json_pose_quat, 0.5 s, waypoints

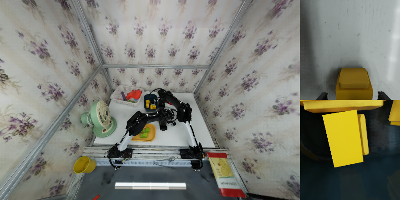R 465 -58 41, 14 15 -98, 99 -6 13, 47. L 221 -74 31, 0 -12 -99, -100 0 0, 49. Camera -148 66 854, 66 -1 -75, 1 -100 2
{"right": {"position": [0.465, -0.058, 0.041], "rotation": [0.008, -0.720, -0.686, -0.103], "gripper": 0.047}, "left": {"position": [0.221, -0.074, 0.031], "rotation": [0.044, 0.707, -0.704, 0.042], "gripper": 0.049}}

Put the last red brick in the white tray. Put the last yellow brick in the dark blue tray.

{"right": {"position": [0.466, -0.060, 0.040], "rotation": [0.008, -0.723, -0.683, -0.104], "gripper": 0.048}, "left": {"position": [0.220, -0.073, 0.027], "rotation": [0.043, 0.707, -0.704, 0.037], "gripper": 0.050}}
